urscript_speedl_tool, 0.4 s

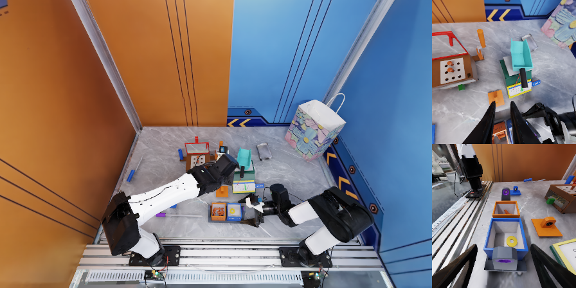R 115 819 292, -95 33 0, 0 0 100, 85. L 38 678 413, 26 72 64, 96 -12 -25, 23. Camera 879, 0 76 64, 100 0 0

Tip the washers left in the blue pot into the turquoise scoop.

speedl(in_tool([-0.001, -0.001, 0.024, -0.01, -0.01, 0.01]), a=5) # right
rq_move(17) # right
speedl(in_tool([0.000, 0.000, 0.000, 0.00, 0.00, 0.00]), a=5) # left
rq_move(190) # left
